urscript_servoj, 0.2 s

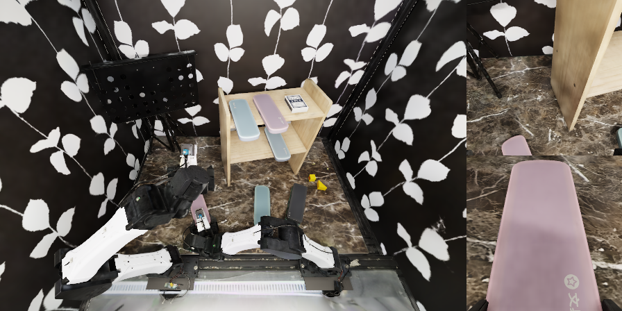R joints 84 136 87 0 53 42, 191 207 20, 84 30 -46, 34 -94 1, 74. L joints -58 57 85 -67 -48 -31, 215 188 389, 90 -7 -44, -7 -100 1, 88. Camera -138 79 887, 64 -2 -77, -1 -100 1
servoj([1.4686, 2.3823, 1.5209, 0.0057, 0.9226, 0.7247]) # right
rq_move(56) # right
servoj([-1.0049, 1.0016, 1.4850, -1.1631, -0.8299, -0.5460]) # left
rq_move(17) # left

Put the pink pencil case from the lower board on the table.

servoj([1.4700, 2.3904, 1.5272, 0.0142, 0.9262, 0.7402]) # right
rq_move(13) # right
